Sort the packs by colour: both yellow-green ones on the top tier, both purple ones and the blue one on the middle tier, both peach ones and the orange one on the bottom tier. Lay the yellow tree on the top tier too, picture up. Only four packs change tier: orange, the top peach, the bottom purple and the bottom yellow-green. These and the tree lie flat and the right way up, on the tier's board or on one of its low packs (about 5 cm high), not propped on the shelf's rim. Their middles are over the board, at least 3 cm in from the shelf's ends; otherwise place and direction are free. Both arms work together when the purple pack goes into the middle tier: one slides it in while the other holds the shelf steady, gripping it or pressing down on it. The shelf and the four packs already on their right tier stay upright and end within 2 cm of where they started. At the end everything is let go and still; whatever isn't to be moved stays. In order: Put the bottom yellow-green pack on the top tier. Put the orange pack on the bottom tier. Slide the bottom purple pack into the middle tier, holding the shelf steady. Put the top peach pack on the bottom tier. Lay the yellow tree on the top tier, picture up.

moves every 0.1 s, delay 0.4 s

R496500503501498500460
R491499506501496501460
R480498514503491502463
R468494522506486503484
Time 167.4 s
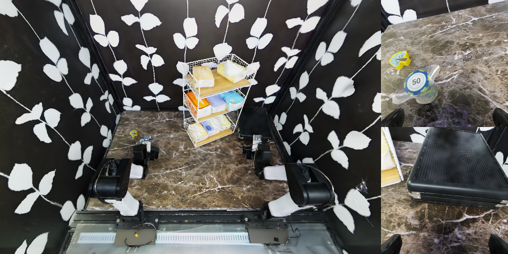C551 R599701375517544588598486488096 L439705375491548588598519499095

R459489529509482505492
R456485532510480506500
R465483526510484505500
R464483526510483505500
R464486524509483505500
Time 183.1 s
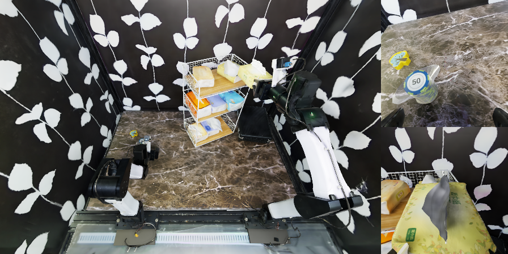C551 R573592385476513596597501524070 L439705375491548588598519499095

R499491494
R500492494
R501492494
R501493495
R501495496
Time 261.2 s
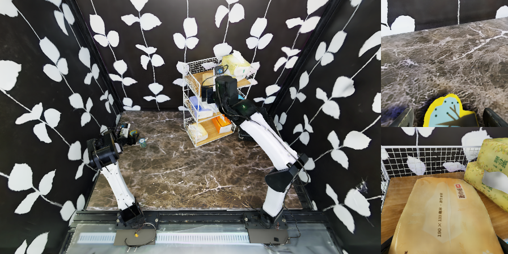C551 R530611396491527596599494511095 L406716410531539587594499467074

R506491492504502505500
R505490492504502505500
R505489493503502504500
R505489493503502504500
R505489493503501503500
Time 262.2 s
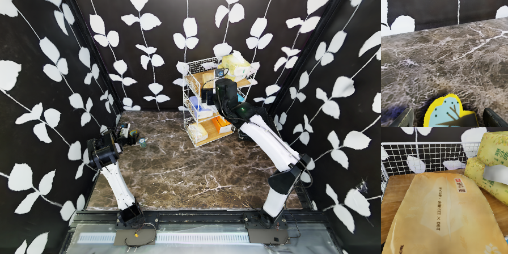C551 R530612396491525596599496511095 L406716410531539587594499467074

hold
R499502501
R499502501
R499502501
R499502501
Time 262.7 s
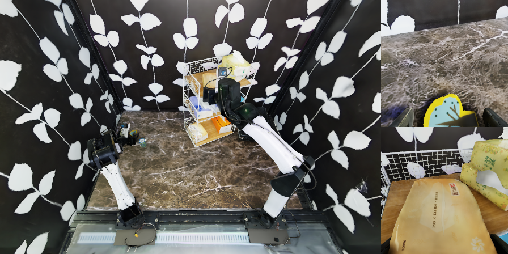C551 R531609394491522597600498509095 L406716410531539587594499467074

R499502501
R499502501
R499502501
R499502501
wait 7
R499501501500500500460 L500500500500500500460
R499501501500500500460 L500500500500500500460
R499501501500500500460 L500500500500500500460
R499501501500500500460 L500500500500500500460
R499501501500500500460 L500500500500500500460
R500501501500500500460 L500500500499500500460
R501496498
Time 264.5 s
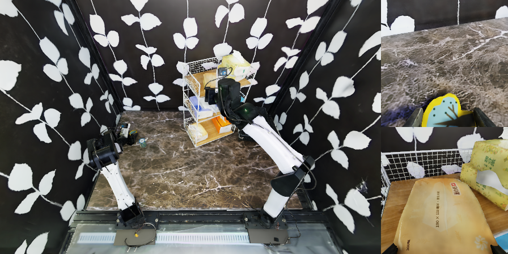C551 R531609394491522597600498509078 L406716410531539587594499467053

R502491495
R506489482500496500490 L500493500
R510487469500492500490 L500486500
R515487457500490501490 L503473498
R518486449500489501490 L506461497
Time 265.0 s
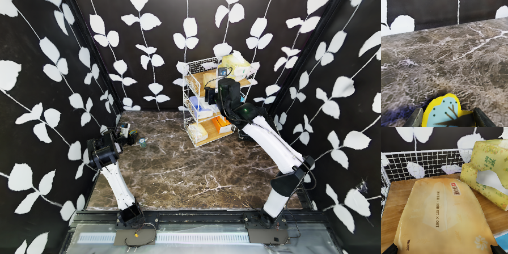C551 R531609394491522597600498509077 L406716410531539587594499467053

R517486450501490501490 L508452496
R517487451502492501490 L517449493503499501490
R518488452503493501490 L525456488
R519489451503494501490 L531464483501499499490
R519493459503495501490 L532466483
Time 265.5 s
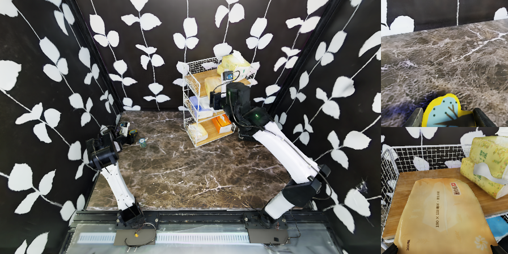C551 R535608384484525595599499517077 L407712410532540586594497467053

R518498466503496501490 L531465483502497500490
R517504473502497501490 L531464483502496500490
R511503481502497500490 L521471488502496500490
R510509486503497501490 L520471488503495500490
R511517489504497502490 L521472487502495500490
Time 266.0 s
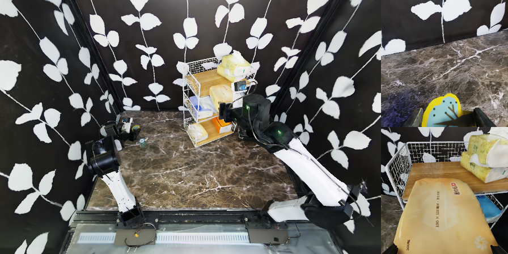C551 R541607367476525594597499525077 L418698406534538586593498464053

R513525490504497502490 L528470483502495500490
R510511493505497503490 L522471488503496501490
R511507496507497505490 L520471487503496501490
R511509496508497506490 L520474485502495500490
R514520495508496505490 L526474481501495499490
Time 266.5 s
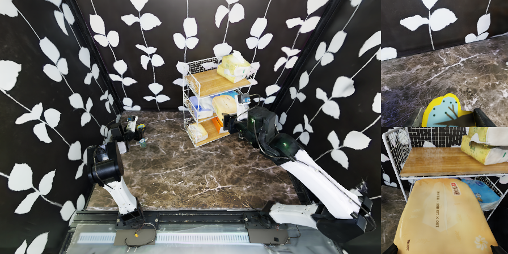C551 R545618361474529592596497528077 L429689401533537587594498465053

R510511495507497505490 L522476485501496500490
R508509498508496505490 L520475485502495500490
R507509499509496506490 L519477484501494500490
R510519499509496505490 L524476481500495499490
R507512499508496504490 L520479485501496499490
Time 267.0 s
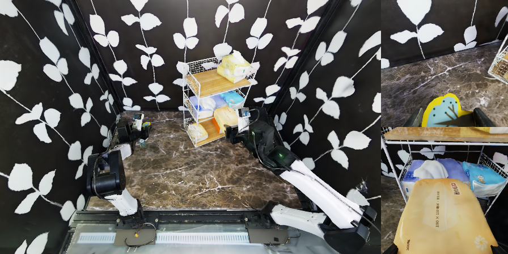C551 R549633359473531591595497530077 L441678396533534588594499465053

R505509501509496505490 L518479485501495499490
R504509503510495505490 L518480484500494500490
R507517504509496505490 L525477481500494500490
R505510503509496504490 L518479483501495500490
R502508505509495504490 L515478485502494499490
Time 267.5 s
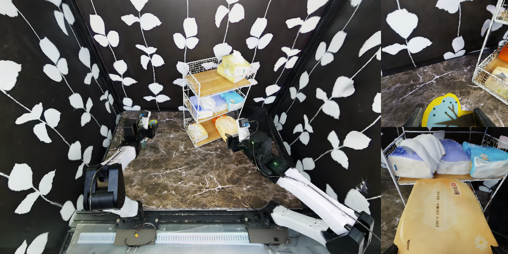C551 R553648360470532590595498532077 L452669392534531589594500465053

R501509507510495505490 L516477486501493499490
R503519510509495504490 L521472484502493499490
R501515507508496503490 L517471486503494500490
R500512509509495503490 L514466488505493499490
R499508512511495504490 L514465488505493499490
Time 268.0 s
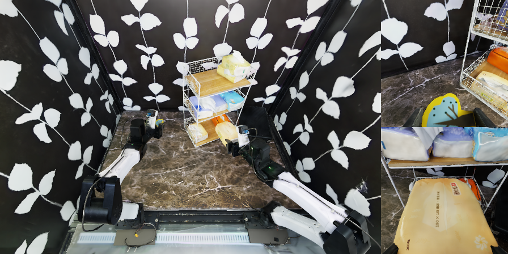C551 R555660361467530589594500534077 L463662387533532589594499465053

R501516514511495504490 L519463486504493499490
R501510510510496503490 L514466488504494499490
R499506510511495503490 L512465488505493499490
R499501512513495504490 L513466487504492499490
R501509514512496503490 L520464484504493498490
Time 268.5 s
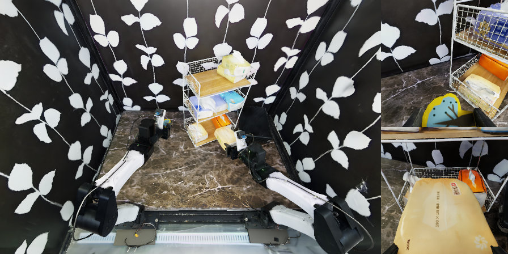C551 R557676365465532588593501537077 L474656382533532589594500465053

R501504508510496503490 L513467487505494498490
R499493506511496503490 L510467488505493498490
R498483506513497503490 L511467487504492498490
R499488506511497503490 L518461485504492498490
R501492503509498502490 L513468488504493498490
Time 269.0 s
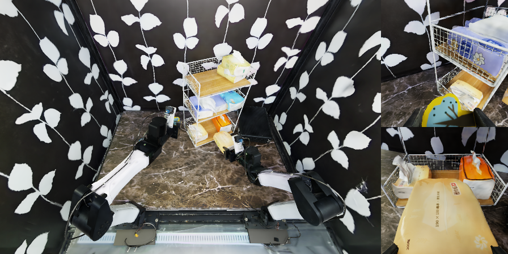C551 R558691369462533586592502539077 L487646377534530589593500464053

R502490501508498501490 L511474493503492499490
R501486500508498501490 L513479494502492500490
R500485500507499501490 L521473493503492499490
R501487499506499501490 L515476493503494498490
R501489499505499500490 L512474497504492498490
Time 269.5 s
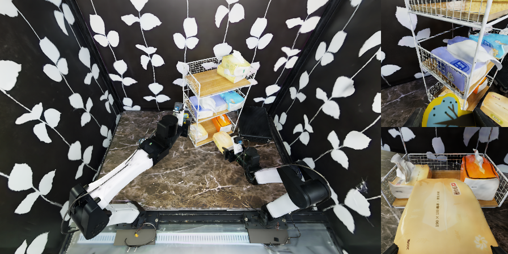C551 R558694371460529587591502541077 L497635371534525591594500465053

R501490499505499500490 L514474500504492498490
R501491499504499500490 L521469501505492498490
R500492499 L516475498504494498490
R500494500 L514476502504493498490
R500496500 L515474506505492498490
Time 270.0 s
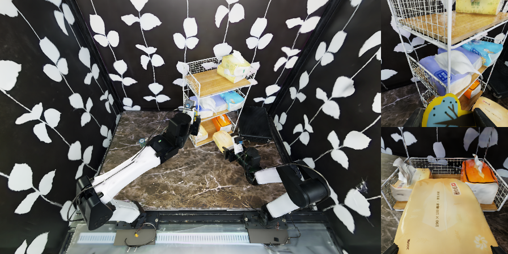C551 R558692371459526587591501542077 L508628369532524592594501467053

L523469508506492498490
L516477505504493498490
L514478507505493499490
R501502500 L515477511505493499490
R501502500 L522472514507493498490
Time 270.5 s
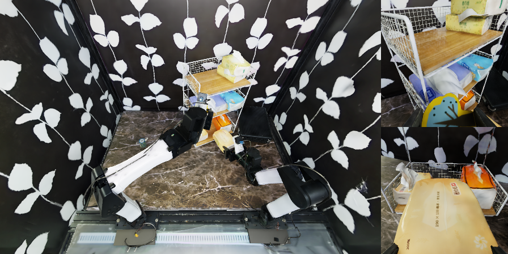C551 R558690371458522588590500543077 L520618371530519594595501470053

R500502500 L516479510505494499490
R500502500 L513484510505495501490
R500502500 L508483511505495500490
R499502500 L509481511505495500490
R499502499 L508484510504495500490
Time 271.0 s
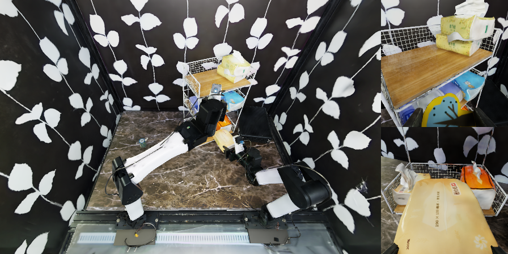C551 R558689371458522588590500543077 L532610376527512596596499473053

R500502500 L506488507503495500490
R500502500 L503491505503496501490
L500494502502496501490
L499494502502496501490
L500493502502496500490
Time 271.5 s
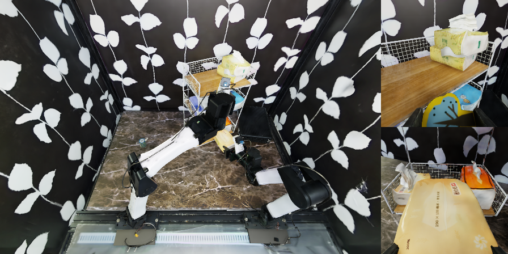C551 R558689371458522588590500543077 L539605381525507597597500475053

L501492503502497500490
L502493503502497501490
L501495503501497501490
L499496501501497501490
L497498500501497501490
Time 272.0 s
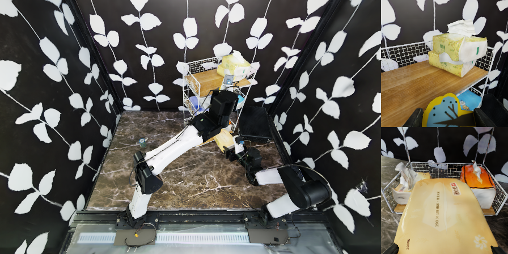C551 R558690371458522588590500543077 L541603383523505597597500477053

L496499499500497501490
L496498499500497501490
L496498499500497501490
L496498498501497501490
L496499498
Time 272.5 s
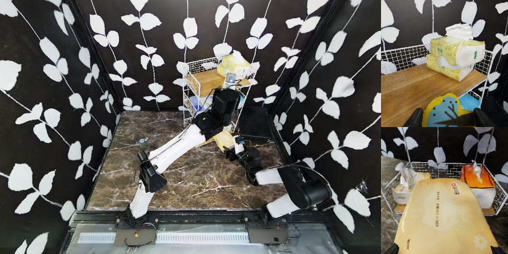C551 R558690371458523588590500543077 L543602384523504597597500477053

L498499499
L498499499
L498499500
hold
L499498499
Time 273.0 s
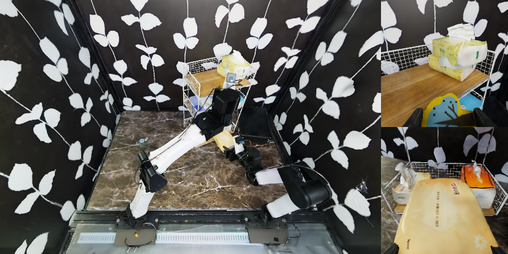C551 R558690371458523588590500543077 L542602384521504598598501479053

L499495499
L498494498
L498495498
L498495498
L498495498
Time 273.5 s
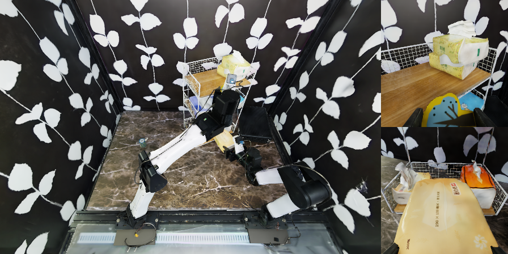C551 R558690371458523588590500543077 L542603384520504598598502480053

L498496499
L498496499
L498496499
L498496499
L499497499
L499498499
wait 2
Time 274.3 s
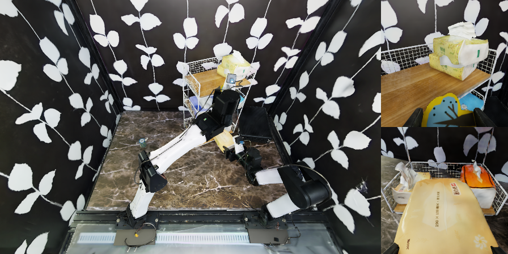C551 R558690371458523588590500543077 L542603384520504598598502480053

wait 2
R497500506 L498502508
R495500512 L495503516
R489498526 L492505528499500500490
R485495537 L490507538
R484494535 L493512539
R484497535 L501527537496501503490
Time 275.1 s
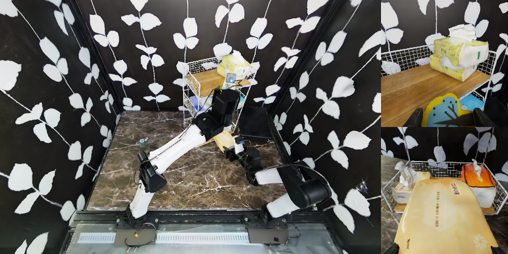C551 R558691372458524588590500543076 L542602384520503598598501480053

R484499535 L508536532494502505490
R484500537 L509537530494503505490
R483501536500502500490 L507535526495502504490
R484502535 L504533522496501503490
R487512528 L505529517497501502514
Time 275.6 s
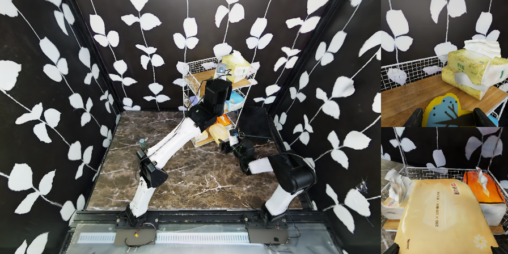C551 R552690385457522588590500544076 L535598394518500598598498482053

R490521521 L508527513497501502513
R495528511 L506517510498501500512
R496528505 L504510509
R497522503503501502490 L505505505
R497517504505501503490 L506500501
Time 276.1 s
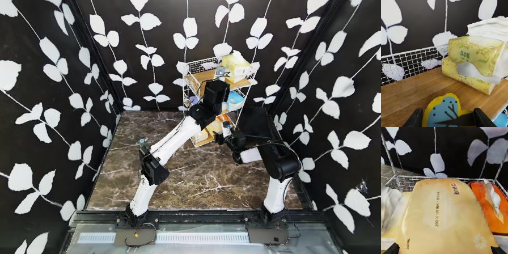C551 R546692399458522588590499543076 L535605399520504598598502480059

R497513503506500503490 L510497488
R497509503506500503490 L514502477497500502500
R498504502504500502490 L519509467496500503500
R498502501 L518506459497500503500
R498501500 L510501460498498502500
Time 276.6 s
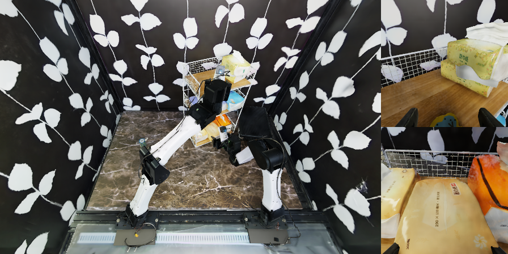C551 R546708400459527587590499543076 L535602399520502598598499480064

R498501500500500501515 L501494468499497500500
R498501500500500501515 L497492476500496499500
R499495499500500501513 L495497487499496500500
R500490496 L496503494499496501500
R504487489 L497505499499497501500
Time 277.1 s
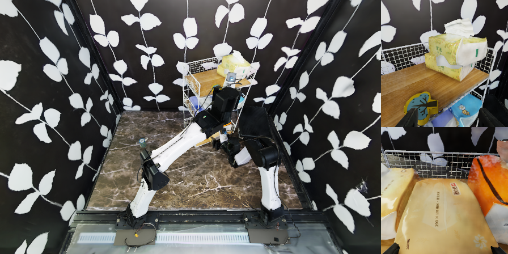C551 R546709401459522588590499543077 L544603385524505597597502476064

R507483481 L497506500
R510484475 L498505499
R511488476 L498503499
R511493478 L498499498
R510494482 L499497498
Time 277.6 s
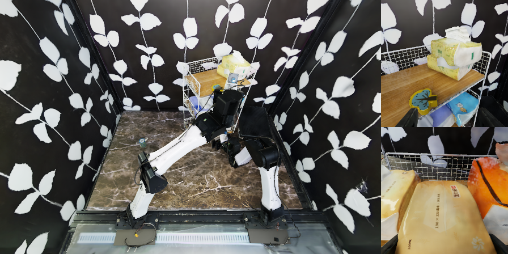C551 R546708400459521588590499543090 L543601381522504598598501478064

R508491485 L499498498
R506488489
R506488490
R506489491
R507491490 L501502501
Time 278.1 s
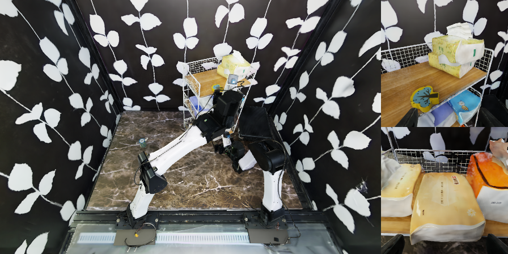C551 R549707391459524588590500543090 L543602381520505598598502480064

R507491490 L502502501
R506491492 L502502501
R505491495 L502502501
R504491497 L502502501
R504492497 L501502501
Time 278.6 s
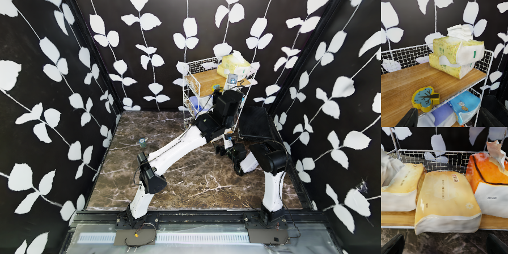C551 R550706388459523588590500543090 L542601380520505598598501480064

R504493497 L501502501
R504493497 L502502500
R503494497 L501502501
R501497498 L501502501
L501502501
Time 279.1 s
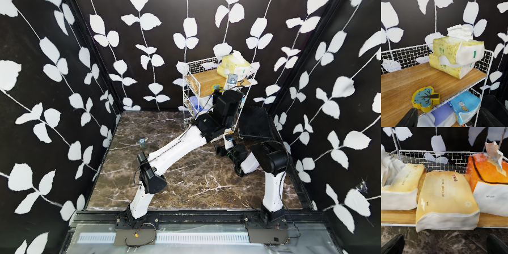C551 R551705387458522588590500543090 L542601380520505598598501480064

R500503499 L501502501
R500503499 L501502500
R500503500 L501502500
R500502500
R500502500
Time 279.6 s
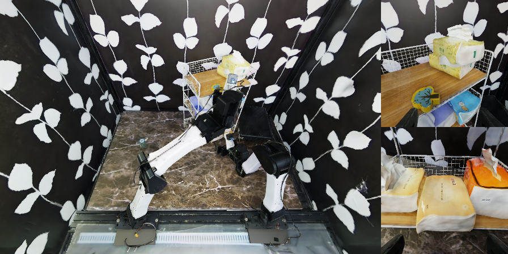C551 R551703386458521588590500543090 L542601380520505598598501480064

hold
hold
hold
hold
hold
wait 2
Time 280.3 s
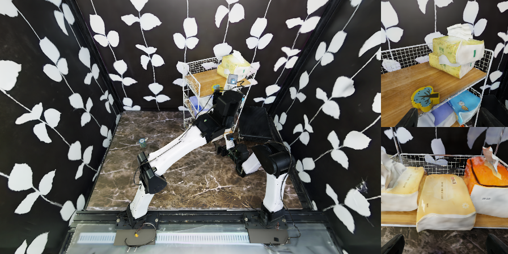C551 R551703386458522588590500543090 L542602380520505598598501480064

hold
hold
hold
hold
hold
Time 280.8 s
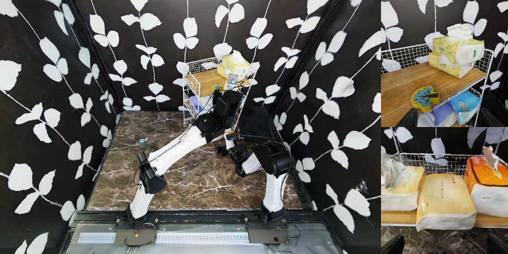C551 R551703386458522588590500543090 L542602380520505598598501480064

hold
hold
hold
hold
hold
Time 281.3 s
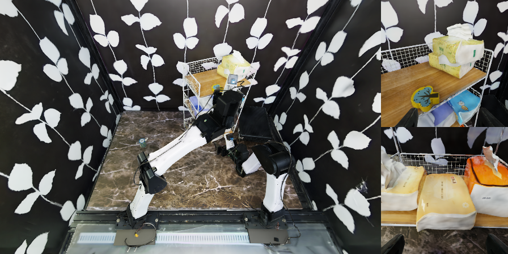C551 R551703386458522588590500543090 L542602380520505598598501480064

done
